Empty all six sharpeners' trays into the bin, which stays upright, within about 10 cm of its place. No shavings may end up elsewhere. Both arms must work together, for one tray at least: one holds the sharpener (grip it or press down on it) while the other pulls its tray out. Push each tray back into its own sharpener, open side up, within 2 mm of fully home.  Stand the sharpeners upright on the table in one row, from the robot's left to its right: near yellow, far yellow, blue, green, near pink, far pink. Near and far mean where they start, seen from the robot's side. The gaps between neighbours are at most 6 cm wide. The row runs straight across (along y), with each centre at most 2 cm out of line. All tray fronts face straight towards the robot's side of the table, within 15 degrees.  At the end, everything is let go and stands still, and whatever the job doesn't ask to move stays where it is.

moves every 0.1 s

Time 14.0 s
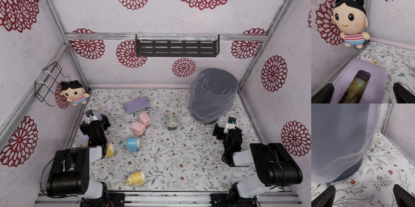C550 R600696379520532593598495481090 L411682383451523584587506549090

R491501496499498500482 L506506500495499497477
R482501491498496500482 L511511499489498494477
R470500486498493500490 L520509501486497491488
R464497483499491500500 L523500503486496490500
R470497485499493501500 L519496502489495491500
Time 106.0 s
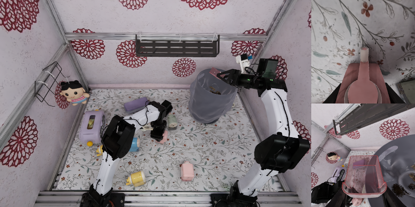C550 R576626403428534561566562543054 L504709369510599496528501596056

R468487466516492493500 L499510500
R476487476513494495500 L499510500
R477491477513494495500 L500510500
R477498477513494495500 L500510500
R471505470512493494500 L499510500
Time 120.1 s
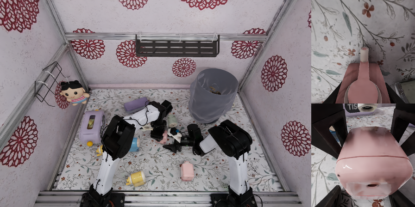C550 R513715364409538518521503598073 L503709369509599496527501596056

R507493502 L500510500
R509492501 L500510500
R509490498 L500510500
R509489497 L500510500
R506490497 L500510500
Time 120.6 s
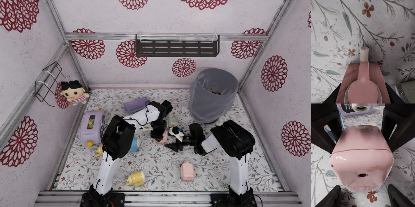C550 R516714365410539520524504597073 L503709369509599496527501596056

R504492497503498501500 L500510500
R502493496503498501500 L500510500
R502493496503498501500 L500510500
R501493496503498501500 L500510500
R501492496503498501500 L500510500
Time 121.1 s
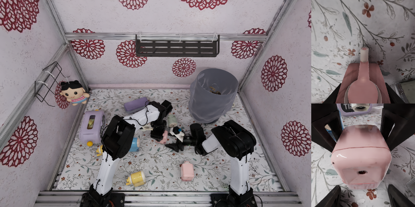C550 R517714365410539521524504597073 L503709369509599496527501596056

R500492497503498501500 L500510500
R500494498502498501500 L500510500
R500497499 L500510500
L500510500
L500510500
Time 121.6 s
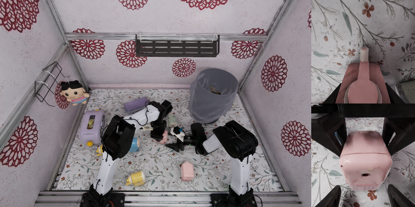C550 R517712364409537520522502598073 L503709369509599496527501596056

L500510500
L500510500
R510500496499499499500 L499499498498501500490
R519498491498499499500 L499489496497502499490
R531494487497499497495 L500481497497503497490
R536490485497499495495 L501474499498504496490
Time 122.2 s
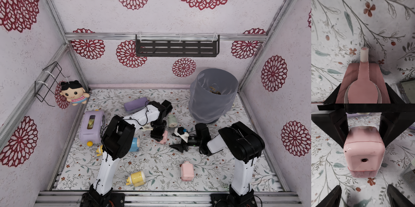C550 R524710363410539520523502597070 L504709368510599495528502596056

R529492486497498495492 L501473500499504496490
R528494485497498495495 L502474497499508494490
R530497483495498494500 L501475494499511493490
R528497486495499495500 L502475487499516493490
R523494491497500496500 L503475482500519493490
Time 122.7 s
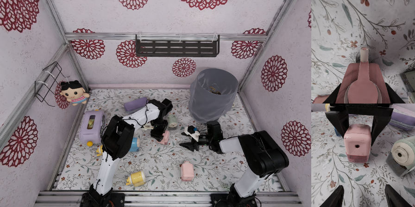C550 R536702361412543523525499597064 L506706367513599491538504592056

R511501491497499497500 L503475474500523494490
R504505492496498498500 L504477467500526495490
R500507493496498499500 L506480462499528495490
R500505495496499500500 L507482460499529495490
R500504497 L506483461499529496490
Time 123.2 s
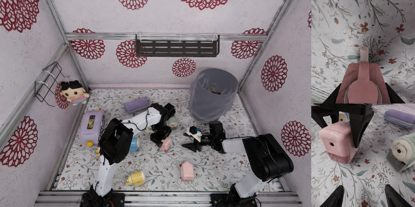C550 R538702359413545521524500597064 L509704355513598485564504577056

R500504497 L505482462500529496490
R500503498 L505482462500529496490
R500503499 L504482462500528496490
R500503499 L503483462500528497490
R500503500 L503484463501528497490
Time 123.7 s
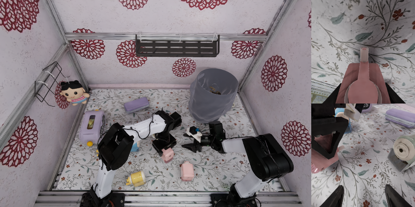C550 R538703358413545520523502597064 L513704340508598480586503551056

R500502500 L503484463501528497490
L503484464501528498490
L502485466502527498490
L502487469503526499490
L498487479503519499490
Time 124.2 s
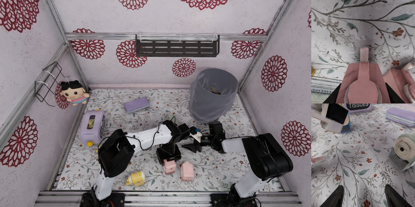C550 R538703358413545520523502597064 L517704326502598478598502520056

L498490485505516499490
L497492489506514499490
L498492492506512499490
L501493495507511498490
L502493498507509497490
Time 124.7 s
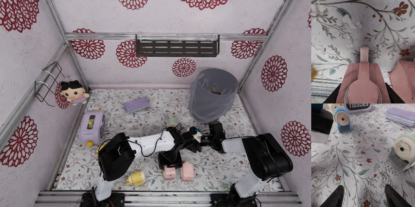C550 R538703358413545520523502597064 L517705320497598481600504506056

L500494499508508497490
L501493501507506497490
L501492501507505497490
L500493502506505497490
L499494501506505498490
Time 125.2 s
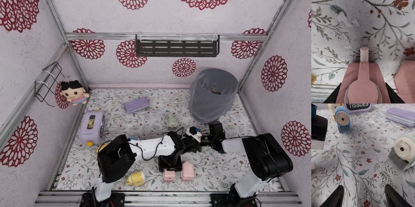C550 R538703358413545520523502597064 L517708318496599486600504501056

L499491502505504497490
L501489503504503497490
L501487504504502497490
L501486504503502497490
L500486504503502497490
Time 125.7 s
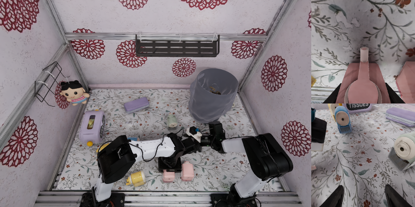C550 R538703358413545520523502597064 L517709318496599487600504499056

L500486504503502497490
L500488503503502497490
L500492502
L499497501
hold
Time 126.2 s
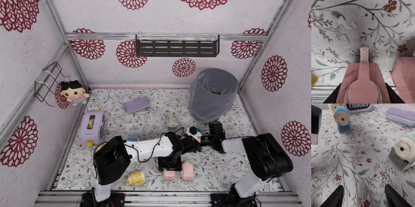C550 R538703358413545520523502597064 L517705319499600491600501497056

hold
hold
hold
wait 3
R493500505502500502500 L501503501
R486501509504501505500 L502506501
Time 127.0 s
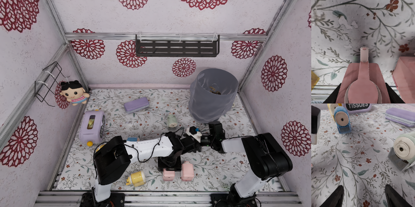C550 R538704359413544520524503597064 L517705319498600490600501497056

R478505510505501506500 L502508501
R473506509505501507500 L501511501
R477507505504501506500 L501512501
R483508504502501504500 L500514500
R491503504503502502500 L499514499
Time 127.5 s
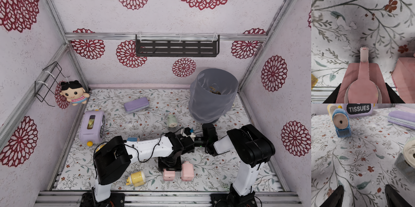C550 R530708361410538519522504597064 L517706319499600491600500497055

R495499504503502501500 L499514499
R498497504503502500500 L499512500499500501518
R499499502 L500511500499500501518
L500510500499500501513
L500510499
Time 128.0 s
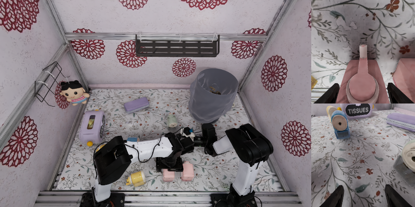C550 R529708361409537521523502597064 L517707319499600491600500497072

L500510499
L499510499
L496500498499500503500
L495487497498500503500
L496475497
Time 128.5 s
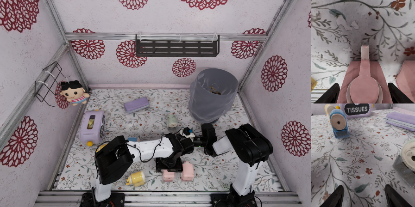C550 R529708362410537522524502597064 L516708319497599490600503497072

L498466499
L498462499500499500500
L495460499500497500500
L488461500500493500495
L484461503501489499495
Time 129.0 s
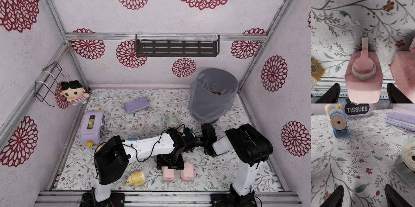C550 R529708361410538522524502597064 L516699319496599489600504498069

L475465507501483498500
L469469510501478498500
L463474510501474499500
L457480508499472500500
L456483508499471501500
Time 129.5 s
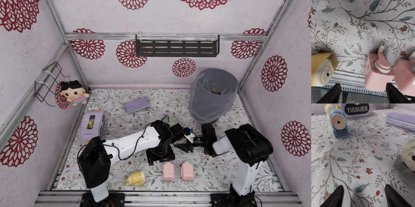C550 R529708361410538522524502597064 L504691324500600490597502524068

L456483508499470500500
L458483507499471500500
L458483506499471500500
L458485506499471500500
L457486506499471500500
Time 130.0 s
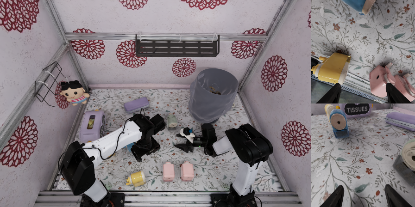C550 R529708361410538522524502597064 L487687331504600492582502557068

L457488505499471500500
L458489505499472500500
L458490505499472500500
L458491505499472500500
L458493505499472500500
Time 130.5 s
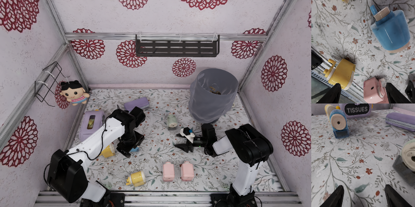C550 R529708361410537522524502597064 L470684336507600494557501582068

L458494505500472500500
L459495505500473500500
L459496505500473500500
L459497506500473500500
L459498506500472500500
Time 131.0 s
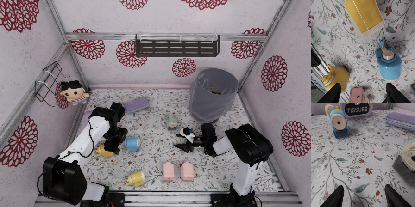C550 R529708361410537522524502597064 L453684341509600496524502597068

L460499506500473500500
L463499507501474500500
L474498505501481500500
L478499505501483500500
L480500505501485500500
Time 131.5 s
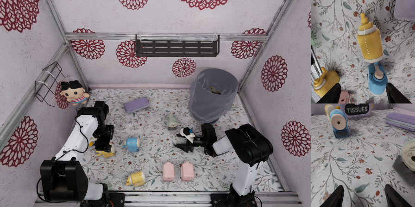C550 R529708361410537522524502597064 L440685343510599499498502600068

L479500505500484500500
L483500505500487500500
L487499504500489500500
L488497504501491501500
L488496504501491501500
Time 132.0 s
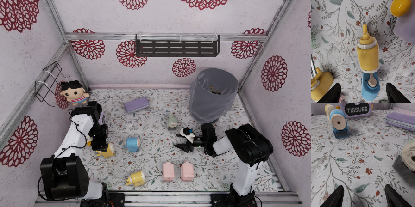C550 R529708361410537522524502597064 L434686344510599498485503599068

L488496505502491501500
L490496505502492501500
L490495505502493501500
L489495505501493501500
L491495504501493501500
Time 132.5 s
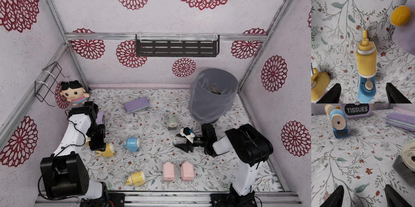C550 R529708361410537522524502597064 L431687345511599498479504598068

L493494504502495501500
L496493504502496501500
L496493504503497501500
L496493504502497501500
L496493503502497501500
L497493503502497501500
L498496500
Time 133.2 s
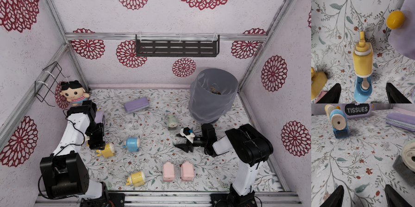C550 R529708361410537522524502597064 L429686346510600500476502597068

L499498499
L499498498
L500498498
L500498498
L501498499
L501498499
hold
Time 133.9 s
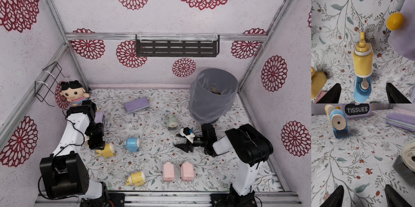C550 R529708361410537522524502597064 L429685346510600501474502597068

hold
hold
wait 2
L501510503501498500500
L501519505502497500500
L502529505502497500500
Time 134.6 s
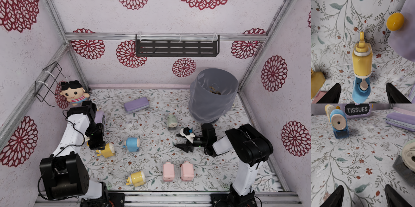C550 R529708361410537522524502597064 L429687346510600501473501596068

L502535504
L501535505
L501532506
L501527506
L501524505
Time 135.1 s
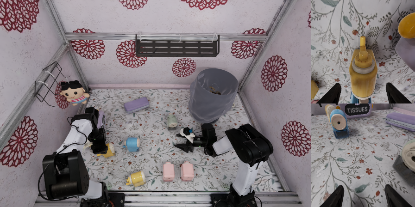C550 R529708361410537522524502597064 L429697346509600503471500596068

L501523503
L501523501
L502521500
L502520500
L502519498497500500500
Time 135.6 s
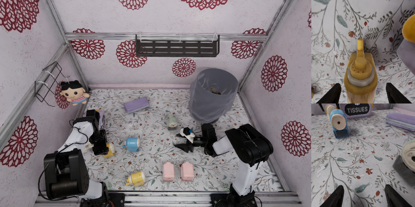C550 R529708361410537522524502597064 L429702346509599504470498596068

L502520497496500500500
L502519496496501499500
L503517496497501499500
L503513496
L502511497
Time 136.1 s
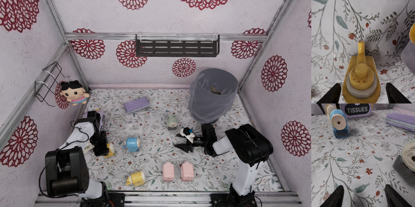C550 R529708361410537522524502597064 L429704346509600503470500595068

L502511497
L502511497498501499491
L503511496498501499491
L503509497498501499482
L502505499499501500482
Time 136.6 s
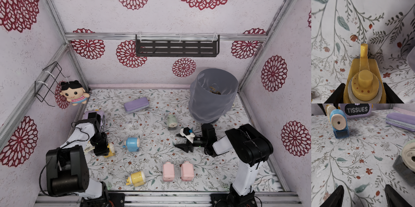C550 R529708361410537522524502597064 L429706345509600502470501595050

L502502501500501500482
L502501500500501500482
L502501500500501500491
L501501500500501500491
L501501500500501500491
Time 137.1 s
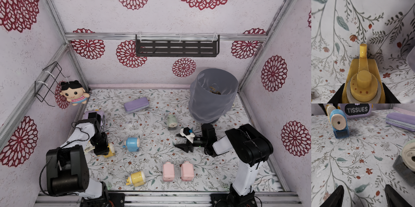C550 R529708361410537522524502597064 L429706345509600501470501595047

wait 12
L502493498498500499490
L502484495
L502474494497500499490
L501464495
L501453497
L501447495499499499490
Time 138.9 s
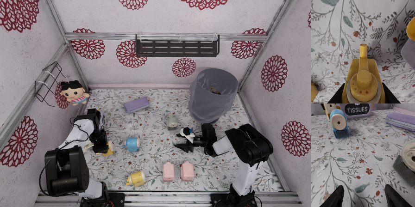C550 R529708361410537522524502597064 L429699345509600499471504596047

L501456492
L505455493
L508454493499500499490
L510450497
L520462503501502499490
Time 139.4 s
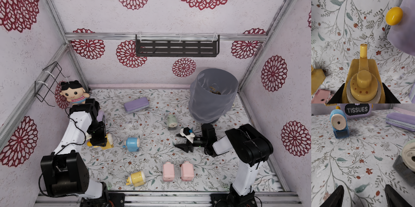C550 R529708361410537522524502597064 L432683348509600501474501596047

L531478504500504499490
L540489506499505499490
L530492506
L529491510501502499490
L531489512502503499490
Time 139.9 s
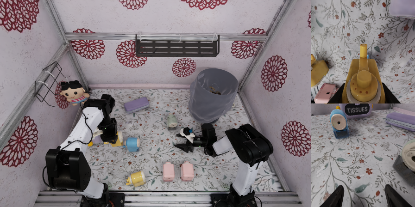C550 R529708361410537522524502597064 L446681350509600498484503599047

L538490514502506499490
L530490511502504499490
L529491512502503499490
L532490513502504498490
L539490516502506498490
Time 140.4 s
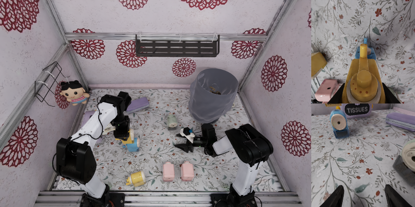C550 R529708361410537522524502597064 L461681355508600497496503600047

L530490512502504498490
L530490511502503498490
L532490512503504498490
L539490515503506498490
L530491510502505498490
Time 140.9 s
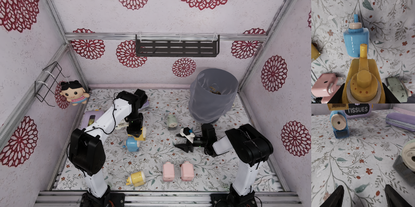C550 R529708361410537522524502597064 L476681359508600498508501600047

L529491511502504498490
L531490511502505498490
L538489514502507497490
L529491509501505498490
L527492507501505498490
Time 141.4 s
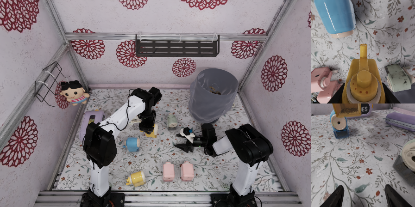C550 R529708361410537522524502597064 L490682364510600500519499598047

L528491508501505498490
L528490509501505498490
L530492509502506498490
L527495507501506498490
L520500507501504499490
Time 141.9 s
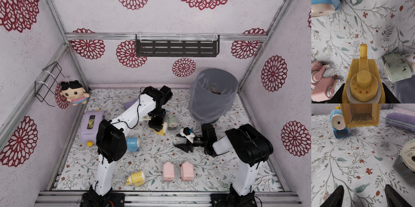C550 R529708361410537522524502597064 L503682369511599501526496596047

L514505506500503499490
L505510503
L502511504
L501514503500500499490
L501514503
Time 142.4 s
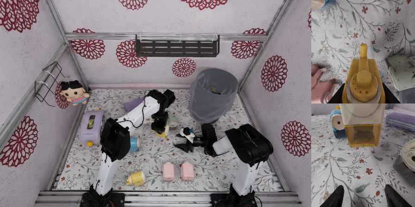C550 R529708361410537522524502597064 L505689368509600498528499596047

L502513504
L501515504500500499490
L501515504
L502514505
L501517503500500499490
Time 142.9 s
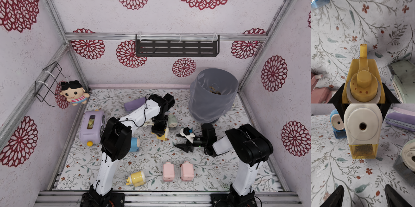C550 R529708361410537522524502597064 L505697368509600497528500596047

L501518503499500500490
R494503503 L501517503
R488507506501501501500 L501517503499500500490
R481511508 L500512501
R479514512 L500507502
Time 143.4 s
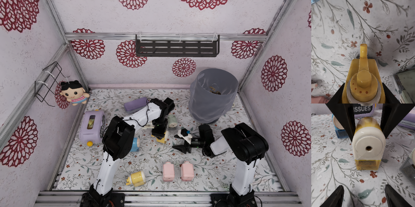C550 R525711360409537519522503598064 L505704368508600496528502596047

R484509514501504500500 L500502501
R487504514502504500500
R488502513501503500500 L500498502
R491503511 L499497501
R495504509 L499499502
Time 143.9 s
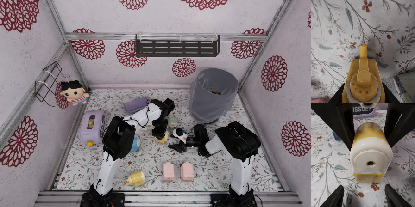C550 R520711362409537519521502598064 L505705368508600496528501596047

R499505507500503499500 L500502502
R500505507500503499500 L500505502
R500504506 L500508502
R500501505 L499507501
R499499503 L499508500
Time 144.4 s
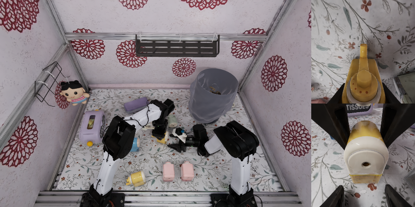C550 R520713364410538521524502597064 L505706369508600497528501596047

L498510500
L498512499
L498512500
L498512500
L498512500
